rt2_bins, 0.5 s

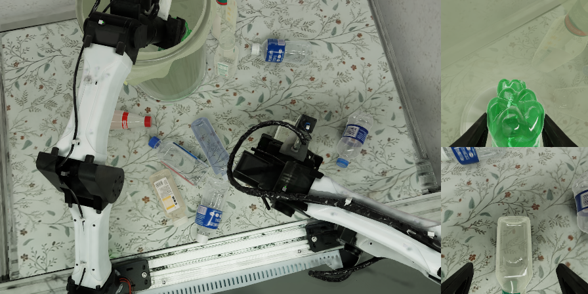R 233 -191 101, 53 -38 -76, -57 -82 1, 94. L 565 27 153, 48 -38 -79, -57 -82 4, 55. Camera 149 -9 771, 17 -3 -98, -20 -98 0

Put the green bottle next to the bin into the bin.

0 128 128 128 128 128 128 0 128 128 128 128 128 128 137
